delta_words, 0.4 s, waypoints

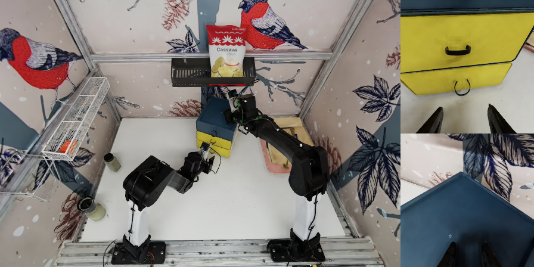R 132 649 678, -33 51 79, 92 1 39, 33. L 37 812 534, 49 37 79, 85 -1 -52, 51. Camera 884, 0 77 64, 100 0 0

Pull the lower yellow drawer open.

R right 2 down 27 near 12 tipnear 5 ccw 1 tipright 3 open 1 L right 1 down 20 near 1 tipnear 2 cw 1 tipleft 1 open 1
